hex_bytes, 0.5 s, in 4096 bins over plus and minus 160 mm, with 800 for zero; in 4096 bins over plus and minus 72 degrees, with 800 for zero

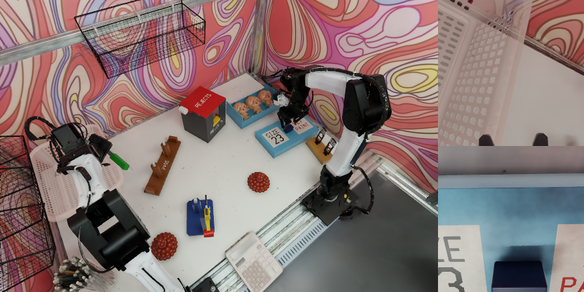R 290 721 631, 1 100 -1, 87 0 49, 59. L -423 645 459, -20 69 70, 54 -52 66, 37. Camera 805, -1 81 58, 100 1 0

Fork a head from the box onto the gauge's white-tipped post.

B314164B0900B469AE6B43E1C996D3594832557FFF
